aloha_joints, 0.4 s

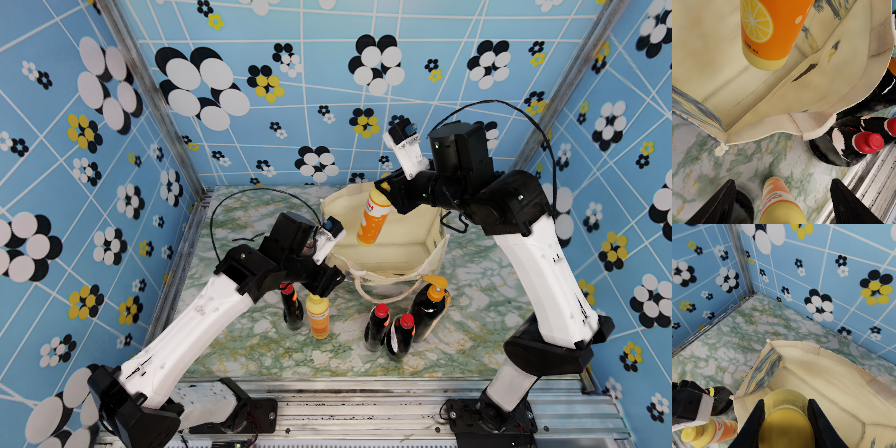R joints 39 101 140 -70 -1 2, 340 -36 456, 66 54 -52, 61 -79 -4, 29. L joints -37 72 77 -53 12 2, 251 76 271, 39 -54 -74, -71 -69 13, 68. Camera -112 63 898, 62 0 -79, 0 -100 0
[-0.647, 1.254, 1.341, -0.929, 0.201, 0.042, 0.73, 0.673, 1.758, 2.445, -1.220, -0.017, 0.034, 0.32]

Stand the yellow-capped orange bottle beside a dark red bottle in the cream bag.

[-0.867, 1.219, 1.302, -0.809, 0.065, -0.043, 0.73, 0.674, 1.833, 2.326, -1.076, 0.111, 0.120, 0.00]
